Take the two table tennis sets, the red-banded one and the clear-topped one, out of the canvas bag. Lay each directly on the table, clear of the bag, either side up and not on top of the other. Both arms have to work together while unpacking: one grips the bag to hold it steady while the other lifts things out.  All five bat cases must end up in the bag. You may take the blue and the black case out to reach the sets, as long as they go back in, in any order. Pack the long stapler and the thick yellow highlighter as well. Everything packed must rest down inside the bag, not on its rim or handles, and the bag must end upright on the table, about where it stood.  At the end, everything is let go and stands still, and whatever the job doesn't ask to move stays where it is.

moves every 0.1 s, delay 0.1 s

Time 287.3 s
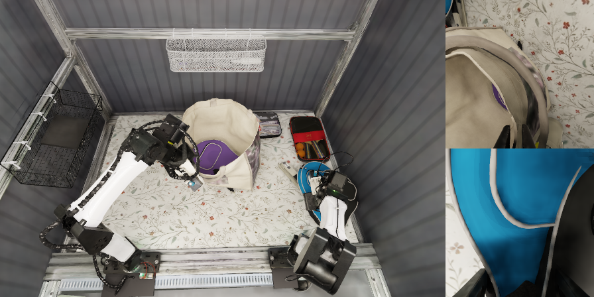C555 R601733345514592537598482508064 L480675348541588523427547450009

R502498500
R502498501
R501498501
R501498502
R501498502
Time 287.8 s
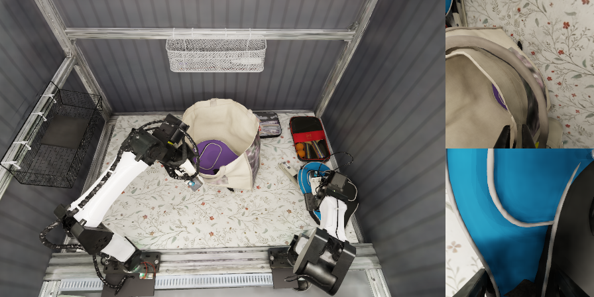C555 R602733344515592536598481507064 L480675348541588523427547450009

R501498502
R501499502
R501498502
R501498502
R501499502
R503493501
R504487500
R504484504500498503510
R504483510499497506510
R503487517498495510519
R500493519497493514514
R498499519497494514514
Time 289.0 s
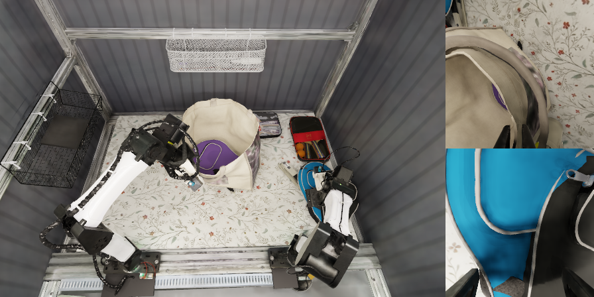C555 R604728347511593534599486508083 L480675348541588523427547450009

R497500518498495513507
R493505514500496509500
R492507509501497506500
R491508507502497503500
R491510506502498502500
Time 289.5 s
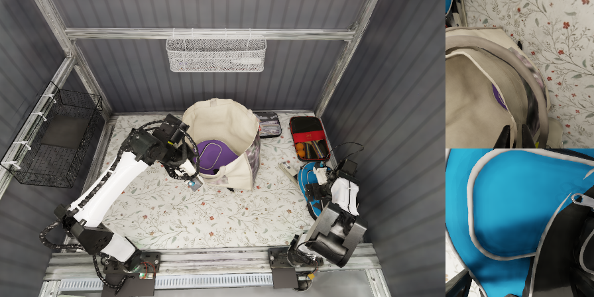C555 R604730351500595531599496511093 L480675348541588523427547450009

R491510505
R492510505
R493509505501500501500
R493509504
R492510503501500500500
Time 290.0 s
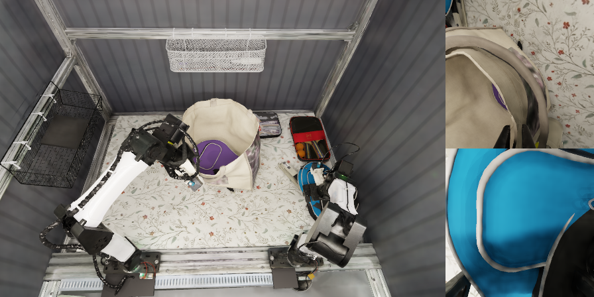C555 R602732352501595532599495513093 L480675348541588523427547450009

R492511503
R492510502
R492509501
R491508500500499503500
R491508499499499504500
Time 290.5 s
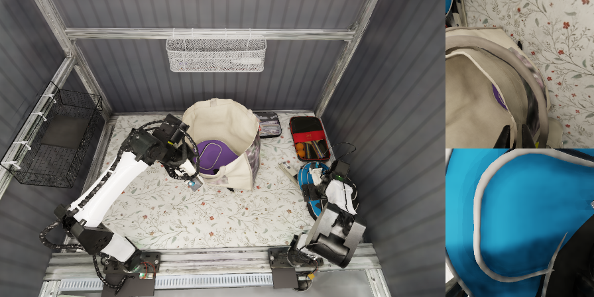C555 R603733353504594533599492512093 L480675348541588523427547450009

R491508499499499504500
R491508499499499504500
R491507499499499504500
R491507498499499504500
R492507496498499504500
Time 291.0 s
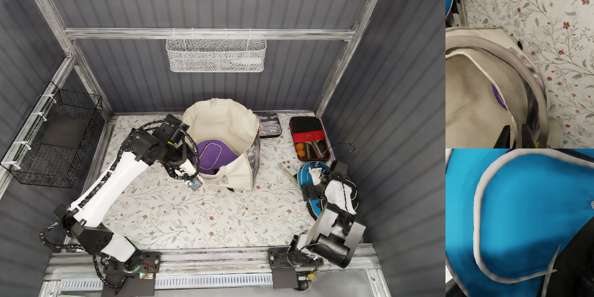C555 R603733354505594534599491511093 L480675348541588523427547450009

R492507495498499504500
R492506495497499505500
R492506495497499505500
R492506495497499505500
R492506496498499504500
R492506496498499504500
R492506496498499504500
R491506495497499505500
R490506495497499503500
R489506495498500502500
R489506495498500500492
R489506493498501499492
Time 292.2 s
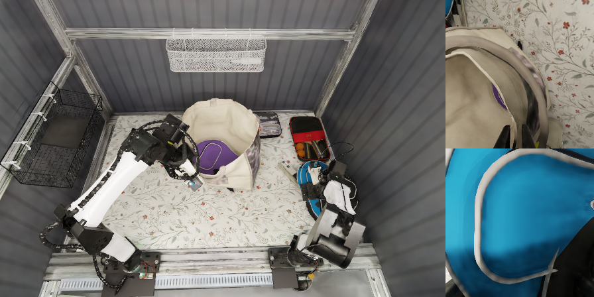C555 R602734355506593536599489512092 L480675348541588523427547450009

R490506492497501499490
R491507492497502499494
R491507491496502499492
R491507491496503499494
R492507490496503499492
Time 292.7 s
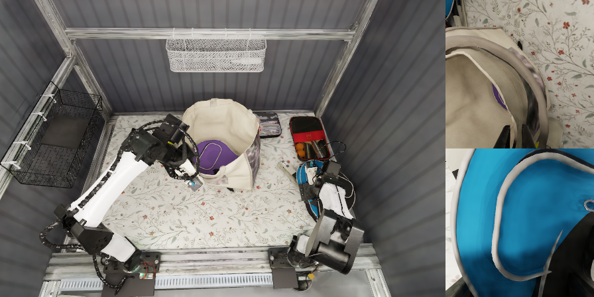C555 R600733356512592538598482512080 L480675348541588523427547450009

R492507489496503498495
R493507489496503498493
R493507489496503498495
R493507488496503498492
R493507488496503497494
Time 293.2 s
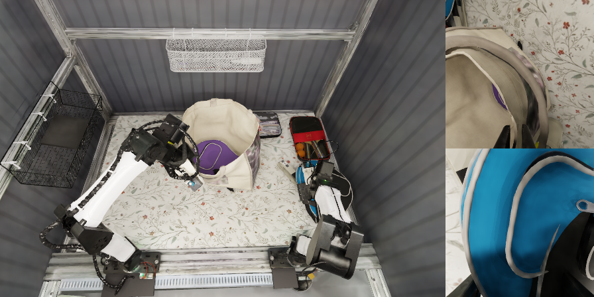C555 R598733356518590539597476510070 L480675348541588523427547450009

R493507488496503497493
R494507488496503497495
R495507488495503499500
R496507489495503501500
R497507489495502502500
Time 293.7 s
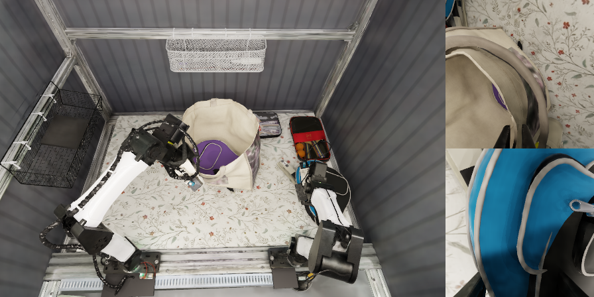C555 R597733356525588540595470508063 L480675348541588523427547450009

R498507489495502502500
R498507489495501502500
R498507489495501502500
R498507489495501502500
R498506490495501502500
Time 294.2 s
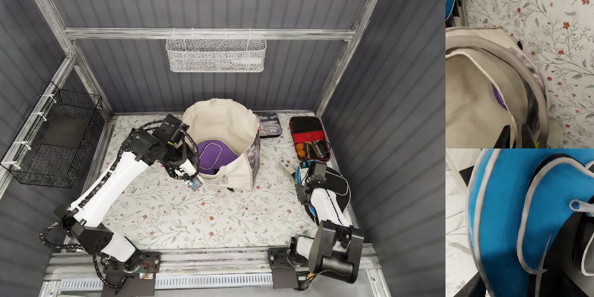C555 R597733356525588540595470507063 L480675348541588523427547450009

R498506490495501501500
R498506490495500501500
R498506491496500501500
R497505492496500501500
R497505493496500501500
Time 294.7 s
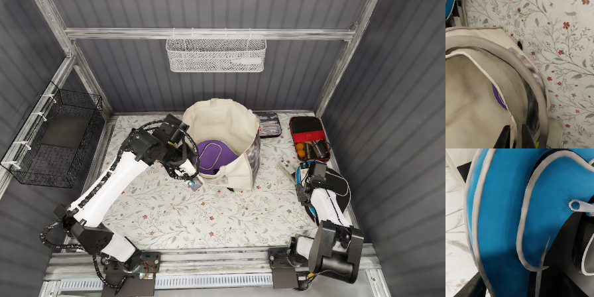C555 R597733355525589539595470506063 L480675348541588523427547450009

R497505493497499501500
R497505494497499501500
R497505495497499501500
R497504495497499502500
R497504496497499502500
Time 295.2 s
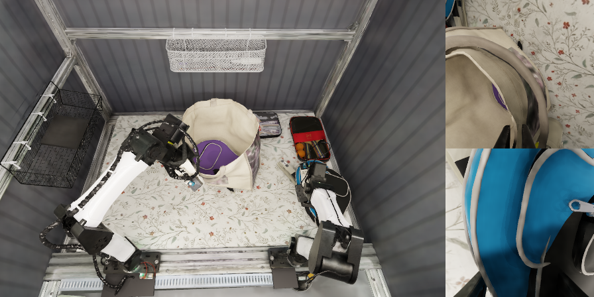C555 R597733354526589538595470506063 L480675348541588523427547450009

R497504496497499502500
R497504496498499501500
R497504496
R497504497
R497504497
R497504497
R497504497
R497504497
R497504497
R496504497497496499495
R495504498497494496495
R494504498497491493493
R493504499497490491494
R493504500498488491493
R493504501498487491495
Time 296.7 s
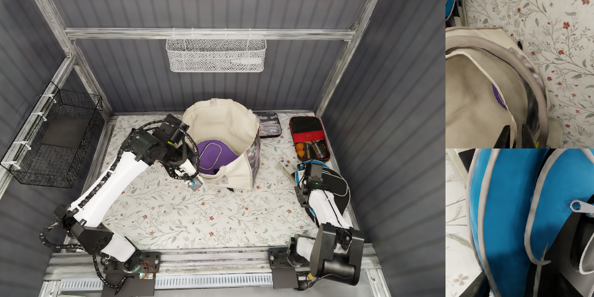C555 R596733353531588537592463510056 L480675348541588523427547450009

R493504503498486491494
R493503504498485490495
R492503505499485490494
R491502506499484490500
R491502506499483490495
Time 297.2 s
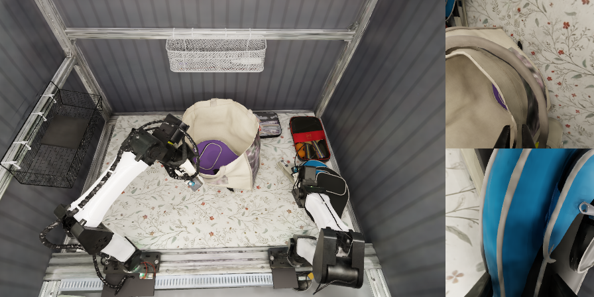C555 R596733353538584539585452520050 L480675348541588523427547450009

R491502507498482490500
R492501507498482490500
R491501508498482490500
R491501508498482489495
R491500508498482489505
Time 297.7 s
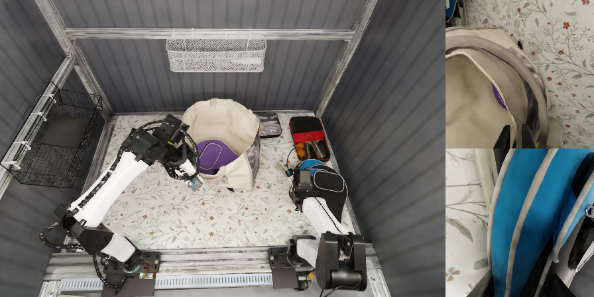C555 R595733353544579543576442530047 L480675348541588523427547450009

R491500509498482489500
R491499509498482489500
R492499508498485491500
R493499508499487495500
R494499508499490497500
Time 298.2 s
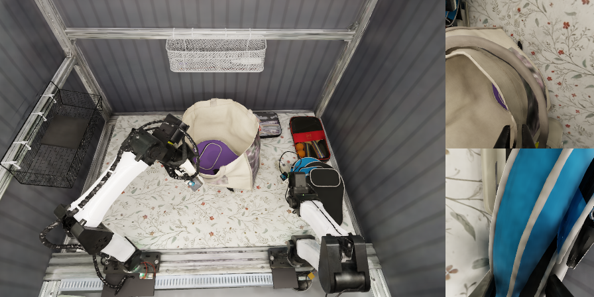C555 R594734353548574546565434539045 L480675348541588523427547450009

R493499508499491498500
R494499508499491499500
R494499508500492499500
R494499508500492499500
R494499507500494500500
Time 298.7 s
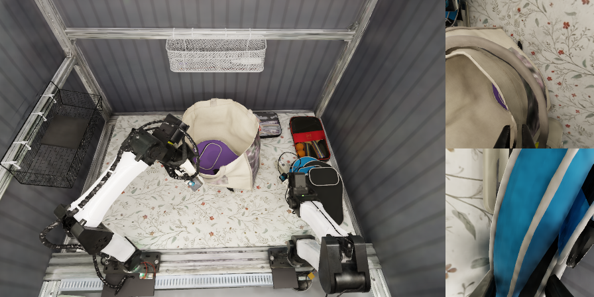C555 R594734353548574547561433542045 L480675348541588523427547450009

R494499507501495501500
R495499506501496501500
R496498505502498502500
R497499504
R497499504
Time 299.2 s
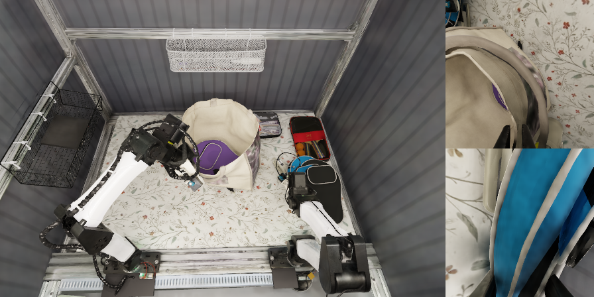C555 R593734354547574549559433545045 L480675348541588523427547450009

R498499503
R498499503
R499498503
R499498502
R499498502
R499498502
R499499502
R499499502
R499499502
R499498502
R499498502
R500498502
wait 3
R500497501503503496514
R500496501504506492500
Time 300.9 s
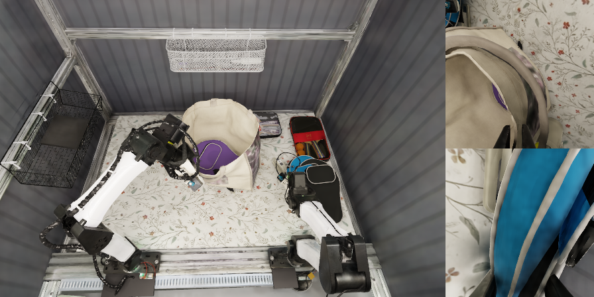C555 R592734354546574550559433545047 L480675348541588523427547450009

R502494500506509487500
R509490498507513483495
R513489495509515482500
R514487494511517483504
R515487492514517484507
